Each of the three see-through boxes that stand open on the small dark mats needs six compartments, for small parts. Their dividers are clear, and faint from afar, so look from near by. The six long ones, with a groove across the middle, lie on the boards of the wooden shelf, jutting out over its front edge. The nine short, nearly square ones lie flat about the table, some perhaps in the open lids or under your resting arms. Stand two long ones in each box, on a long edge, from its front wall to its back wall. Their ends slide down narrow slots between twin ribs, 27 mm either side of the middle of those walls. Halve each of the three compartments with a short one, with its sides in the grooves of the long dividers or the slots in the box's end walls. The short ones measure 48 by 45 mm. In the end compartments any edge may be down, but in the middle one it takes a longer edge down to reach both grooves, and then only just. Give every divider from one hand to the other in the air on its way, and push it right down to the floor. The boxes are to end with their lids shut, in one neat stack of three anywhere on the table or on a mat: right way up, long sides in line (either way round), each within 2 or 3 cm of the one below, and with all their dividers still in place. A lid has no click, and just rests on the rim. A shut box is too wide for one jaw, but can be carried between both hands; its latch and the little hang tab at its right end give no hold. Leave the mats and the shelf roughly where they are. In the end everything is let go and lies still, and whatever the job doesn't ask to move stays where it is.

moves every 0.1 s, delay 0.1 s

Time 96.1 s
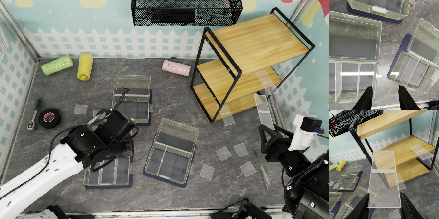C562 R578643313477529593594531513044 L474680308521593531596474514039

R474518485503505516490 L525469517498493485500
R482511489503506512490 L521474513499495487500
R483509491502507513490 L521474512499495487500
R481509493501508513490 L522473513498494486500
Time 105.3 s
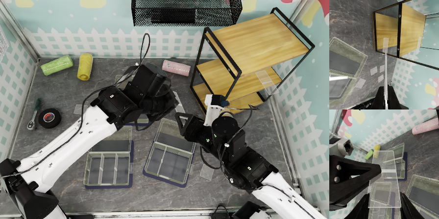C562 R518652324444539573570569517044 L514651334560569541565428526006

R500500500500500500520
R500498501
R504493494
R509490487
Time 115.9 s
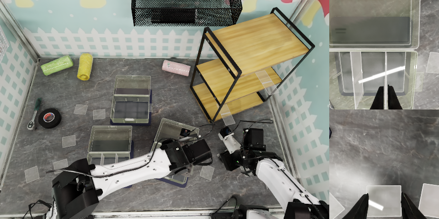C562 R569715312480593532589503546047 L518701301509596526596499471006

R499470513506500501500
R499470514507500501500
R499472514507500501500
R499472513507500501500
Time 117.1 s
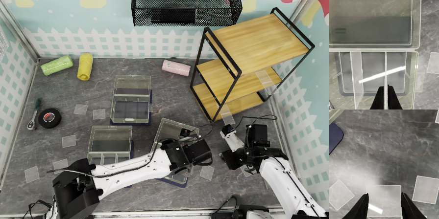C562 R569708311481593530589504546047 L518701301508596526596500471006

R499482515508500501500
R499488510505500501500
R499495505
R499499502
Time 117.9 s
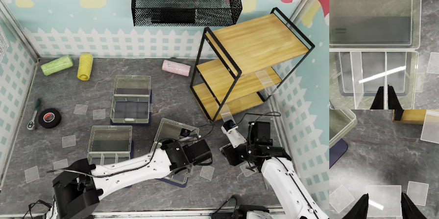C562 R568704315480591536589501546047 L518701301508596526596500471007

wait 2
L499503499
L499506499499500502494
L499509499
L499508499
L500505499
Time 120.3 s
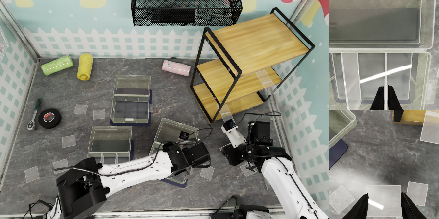C562 R568704315480591537589501546047 L518707300507597525596501470006

L502505500
L502503500
L502502500
L501502500
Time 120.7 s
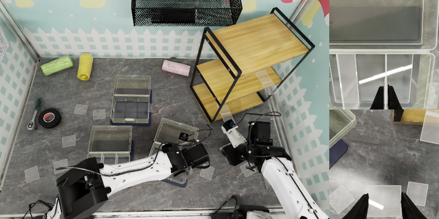C562 R568704315480591537589501546047 L518709300507596525596501470006

L501502500
L501502500
L501502500
L501502500
L501502500
L501502500
L501502500
L501502500
L501502500
L501502500
L501501500500500500534
L500500500500500500534
L499499499500500500524
L499493499
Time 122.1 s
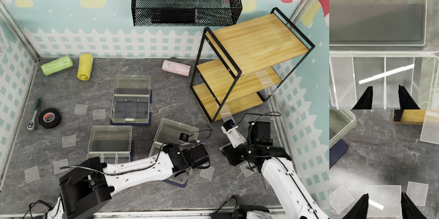C562 R568704315480591537589501546047 L518711300506597525596501470039

R489483503503498501500 L499480500
R479465506507496502500 L499469500
R467462510511495503500 L494457504500501497500
R461466514515495504500 L491446509499502494500
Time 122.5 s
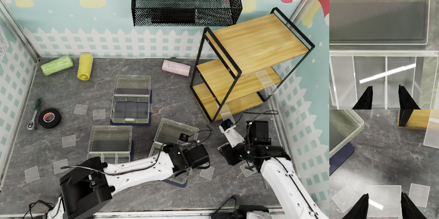C562 R563698317476588540586500551047 L518710300506597525595502470039

R459480512514496505500 L486439512499503492500
R474489511511499504500 L488444512500502492500
R474490513512500504500 L485448516500504488500
R471488515514499504500 L480455519499506485500
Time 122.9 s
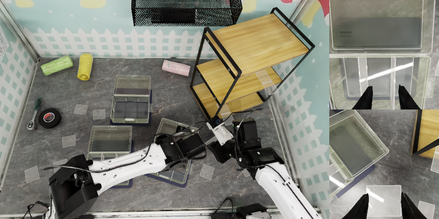C562 R552694318470584546582498557047 L515702304510597523595498470039

R460485517517497505500 L472458524497508483500
R472486515514499504500 L479463520499506486500
R473485517515500505500 L485462519500508484500
R470484519516499505500 L486463517500510482500
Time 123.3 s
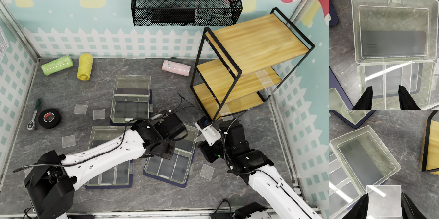C562 R541692320464577553579495562047 L506695312520596519594487469039

R461484519517497506500 L479461520498511480500
R471487516514498505500 L483462518500508484500
R471485518515499506500 L485460518501509483500
R468483519517499506500 L486460515501511482500
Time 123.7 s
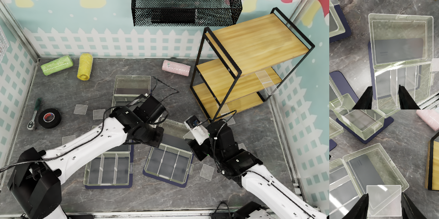C562 R530689324458568560575490565047 L498691320533593514590473465039

R459482519518497506500 L482457518500512479500
R470484516515499506500 L484459516502509482500
R471481518516499507500 L485456514502510482500
R468478519517498508500 L487452513502512481500
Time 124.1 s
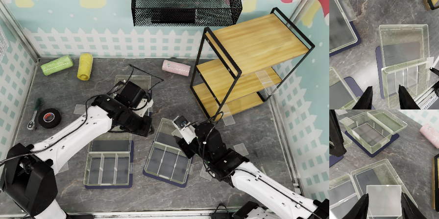C562 R520688326452561564572485568047 L491689327544589509585462463039

R459478518519496508500 L483448518502512478500
R469479515516498506500 L485458515502509483500
R467474517518498507500 L485467511499510484500
R464469520520497508500 L485470509497512484500
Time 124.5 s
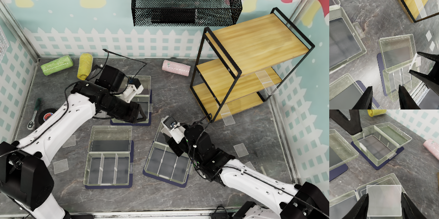C562 R510688328447553566569481570047 L484680335558581508576450459039

R458468520521495508500 L483466513497512482500
R465468518518496508500 L483467511499509484500
R470464517518497509500 L492472500499508486500
R473466516517498508500 L502478492499508488500
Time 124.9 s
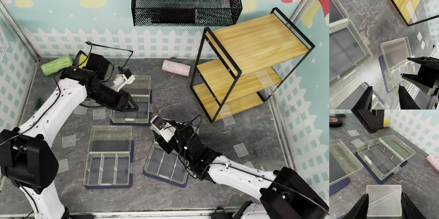C562 R500687331441543568565476572047 L477676343567574502567440456039

R474470514516498507500 L506481492499507489500
R477473511514498506500 L505481495500506490500
R481474510512499506500 L503480497501504491500
R484474509511499506500 L501479499502503492500
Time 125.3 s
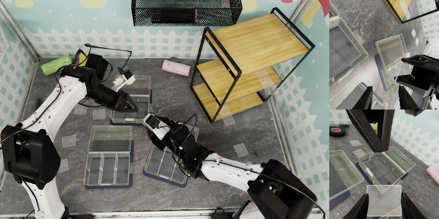C562 R493684334437535570564472572047 L478677342571570496561435454039

R485476509510500505500 L501479499502503492500
R486478508510500505500 L501479499502502493500
R486480507509499505500 L501480499501502493500
R487481507509499505500 L500480499501502493500
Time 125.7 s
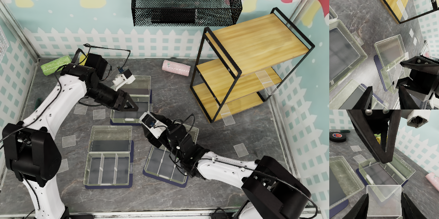C562 R489682335435530570563470571047 L478677343573568495558433453039

R490481506508500504500 L501480499502502493500
R491481505507500504500 L500480497502501494500
R493481504506500504500 L501480496502501494500
R494483504506501504500 L501480496502501495500
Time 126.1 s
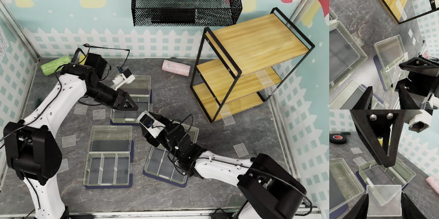C562 R488682335435528570563469571047 L478677343574567494557433453039

R495484504506501503500 L501480496502501495500
R495484504505501503500 L500481496502501496500
R496486503504501503500 L500483497502501497500
R498491503503501502500 L500485498502500498500
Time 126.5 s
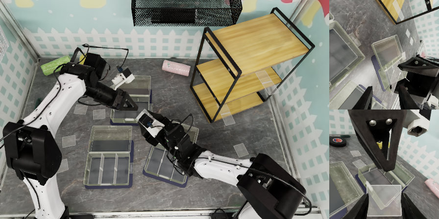C562 R486678336434524571564468570047 L478675343576564493555431453039

R500496501 L500488498
L500492499
L500496500
hold
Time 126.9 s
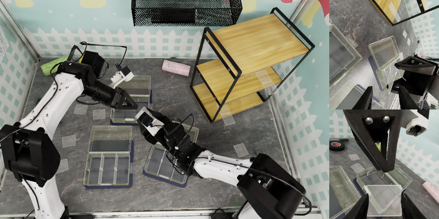C562 R486677337435522572565467569047 L478672342577564494554431452039

L500502501
R500502499 L500502501
R500502499 L500502501
L500502501
L500502501
L500502501
L500502501
hold
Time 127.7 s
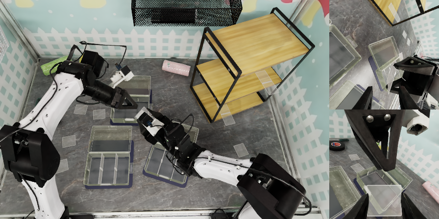C562 R486677336434522572565467569047 L478672342577564494554431452039

L500502501
L504502497506505499500
L507503492511510497500
L512505488516515496500
L513504485518517495500
L513501487515514495500
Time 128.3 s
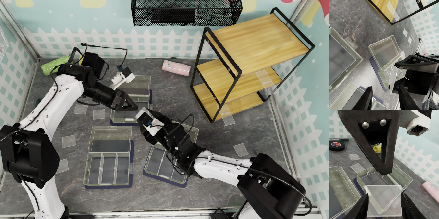C562 R486677336434522572565467569047 L479673341577563494550434444039

L512501490511510495500
L510502493507506496500
L510504493505504497500
L511505493503503498500
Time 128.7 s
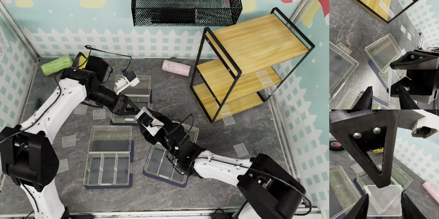C562 R486677336434522572565467569047 L481674339578562494543439434039

L511505493503503498500
L510504494502502498500
L507504494
L505502495
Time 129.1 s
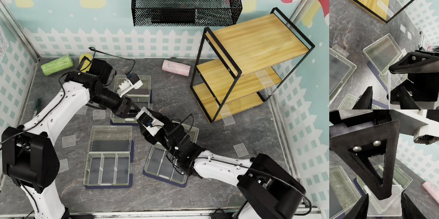C562 R486677336434522572565467569047 L484676338578562493542440432039

L504500495
L503499495
L503499494
L503499494
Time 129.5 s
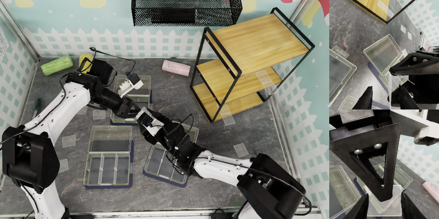C562 R486677336435523572565467569047 L484677339579562494542440432039

L503499495
L502499497
hold
hold
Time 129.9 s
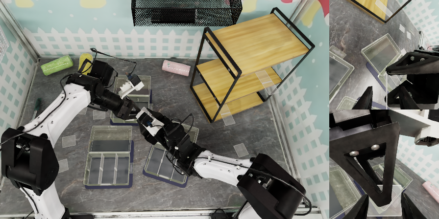C562 R486677336435523572565467569047 L485677337579561493541440431039

hold
hold
L500500500500500500461
L500500500500500500461
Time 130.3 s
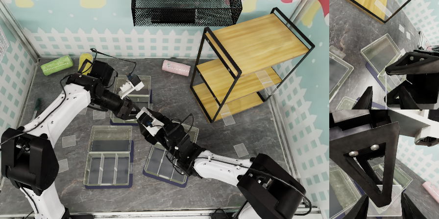C562 R486677336435523572565467569047 L485677337579561493540440431028

L500500500500500500482
hold
hold
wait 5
R500500500500500500518
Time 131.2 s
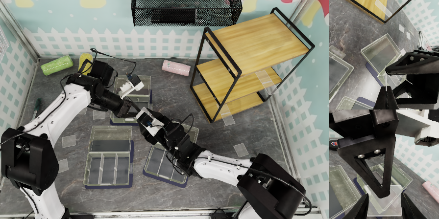C562 R486677336435523572565467569047 L485677337579561493541440431001

R500500500500500500518 L500501500
R500500500500500500512
hold
R505497494
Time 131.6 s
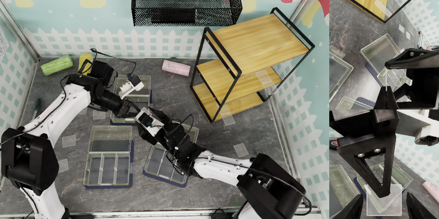C562 R486677336435523572564467569064 L485677337579561493540440431001

R511496488
R521496479498499499500
R528490474497499498500
R530487474496498498500
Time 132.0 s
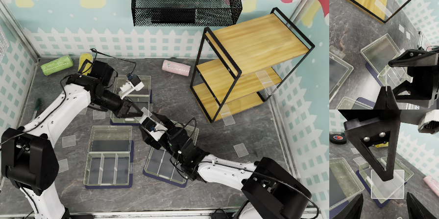C562 R492680331435527571563467570064 L485677337579561493540440431001

R533497476492497495500 L492500494502503503500
R535510477488496492500 L484500488505506506500
R533518480486496490500 L481500484506507508500
R533522477484496488500 L478505479507509511500
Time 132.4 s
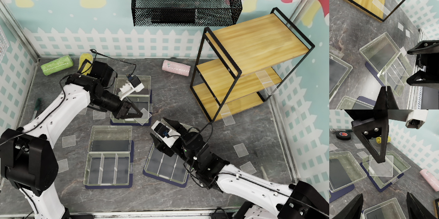C562 R501677325435533569561469573064 L484676335578562492538442427001

R533524475483495488500 L476511477508509513500
R532523475484495488500 L476515477507509514500
R534524474484494488500 L476517477507509515500
R535525471483493487500 L476516477508510515500
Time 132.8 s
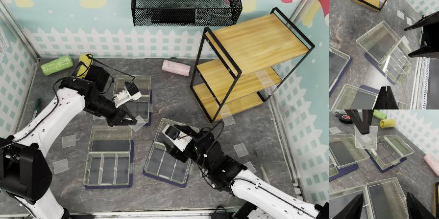C562 R512682320438549562557473578064 L480676328572568490535452419001

R533523472484493488500 L478515478508510515500
R533523470483493488500 L478515477508511515500
R533522469483492488500 L477515477509511516500
R531518471484493490500 L478515477507510515500
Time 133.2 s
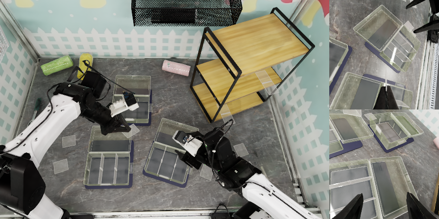C562 R523689314444564552551479583064 L474679322564576491531463412001

R531514471485492490500 L478515477508511516500
R531512471485492491500 L477515477508511516500
R528508474486492492500 L478515478507510515500
R528507473486492492500 L477515477508510516500
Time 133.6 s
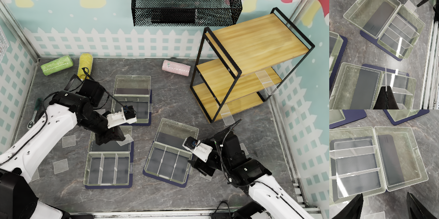C562 R535696307451578538547487587064 L470682314554584492524475406001

R529507471485491491500 L476515478508511516500
R527507473486491492500 L478514480508510515500
R523516475487492493500 L477514481508510515500
R518522477489492495500 L478514482508510515500
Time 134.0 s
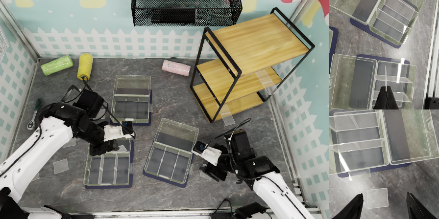C562 R546701301460588524543495590064 L465685306543590494515487402001

R514524480491493497500 L479513483508509515500
R509520483493494499500 L483510490506506512500
R503510488496496500500 L484513493505504510500
R499501493498497502500 L485515494503503509500
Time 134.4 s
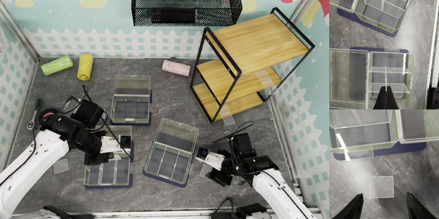C562 R550707297463591517539499592064 L461687301536593497507494400001

R497498495499498502500 L485517492502502509500
R498498495499498502500 L488514494502502508500
R497498495498498502500 L489511496502501507500
R498498496498499502500 L490510497502501506500
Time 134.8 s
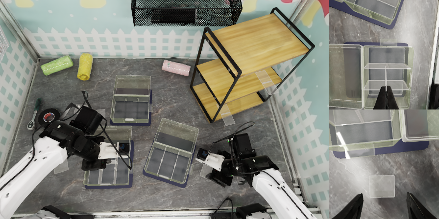C562 R550708297463592516538499592064 L459690297531595498505496400001

R498498495498499502500 L490510497502501506500
R498498496 L490510496502501506500
R499498498 L491510496501501506500
L492508499501500505500
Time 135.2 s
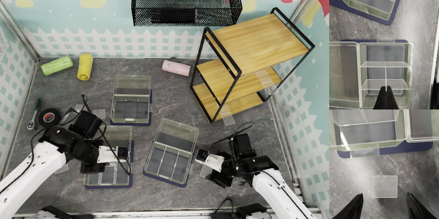C562 R550708295462591514537501593064 L457692296530595499503498400001

R500498501 L493506501500500505500
R500498502 L494504501500499504500
R500498502 L494504501500499504500
R500498502 L494504501500499504500
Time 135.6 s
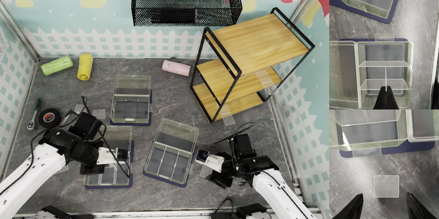C562 R550707295461591514537502593064 L457693295529596500502499400001

R500498502 L494504501499499505500
R500499502 L495504500499499504500
R500499502 L496503500499499503500
R500499502 L497503499
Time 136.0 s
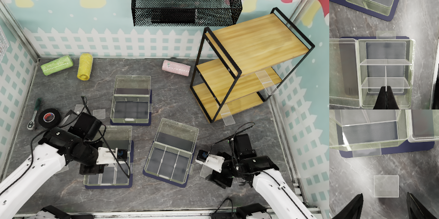C562 R550707295461591514537502593064 L456693296527596501502501400001

R500499502 L498502499
L499502498
L500501498
hold
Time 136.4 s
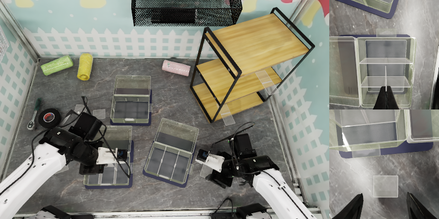C562 R550707295461591514537501593064 L456694296526597501502500400001

hold
hold
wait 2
R500509502 L500501501500501499500
R500516502501500501500 L499501501501502499500
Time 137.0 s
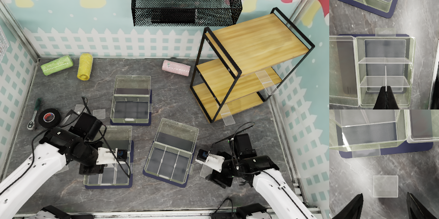C562 R550707295461591514537501593064 L455694295525597500503499400001

R500521502 L499502501501503499500
R500523498 L499502500501503499500
R499520497 L499502501501503499500
R499516498
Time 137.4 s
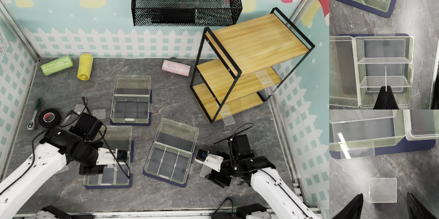C562 R550711297461591515538500593064 L455694295525597500501499400001

R499515497
R499515496
R499515495
R500516494
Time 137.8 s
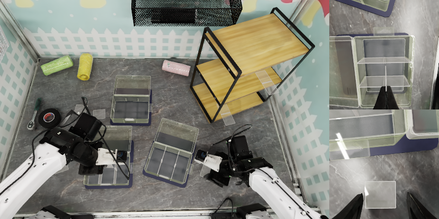C562 R550715298461591517538499593064 L455695295525597500500500400001

R500514493
R500511493
R499508493
R499507493
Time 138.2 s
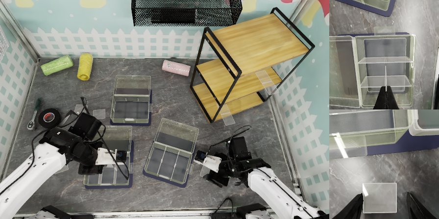C562 R550716298461590517538499593064 L455695296526597500499500400001

R500508492
R500508491
R500506492
R500504494
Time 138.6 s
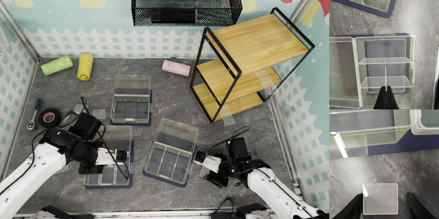C562 R549717298460590517537499593064 L455695296526596500499500400001

R501505494
R502504495
R502504495
R503504495
